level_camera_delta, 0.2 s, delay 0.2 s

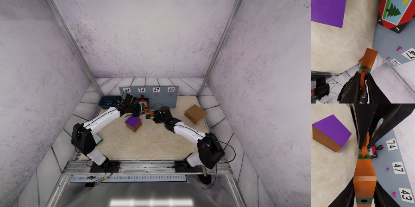R -19 688 490, -56 48 67, 17 -73 66, 30. L -101 676 499, 57 74 37, 5 -47 88, 12. Camera 893, 0 75 66, 100 0 0

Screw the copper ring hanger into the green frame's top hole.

R499497501501500501470 L501497501500500500488
